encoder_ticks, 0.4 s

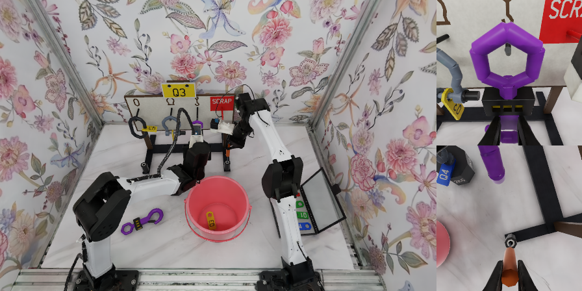R joints 16 140 148 -86 -22 -57, 462 -102 171, 8 42 -90, 97 -24 -3, 17. L joints -45 111 72 21 -46 -11, 457 21 214, 98 4 -20, 4 -100 -2, 20. Camera -130 -55 880, 64 0 -77, 0 -100 1
2235,3635,3731,1066,1794,1395,17,1536,3312,2871,2292,1527,1919,20

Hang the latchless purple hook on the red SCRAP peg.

2235,3635,3731,1066,1794,1395,0,1537,3315,2872,2297,1529,1919,0
